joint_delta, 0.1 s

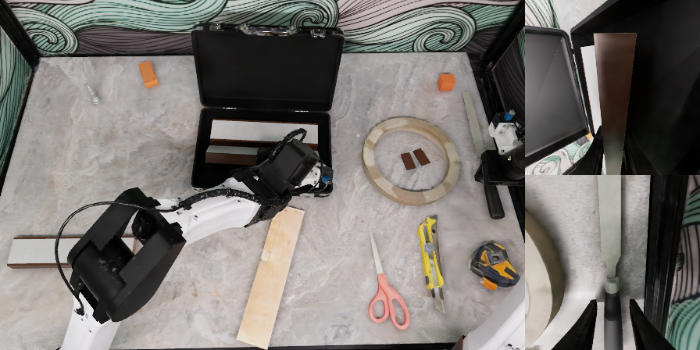R joints -26 124 87 -43 -4 -24, 406 -485 19, 21 -1 -98, -1 -100 1, 41. L joints -46 125 82 -9 -31 58, 427 -17 50, 74 -3 -67, -67 4 -74, 22. Camera -1 7 840, 45 0 -89, 0 -100 0

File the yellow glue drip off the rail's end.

R500500500500500500501 L501500499505503501478
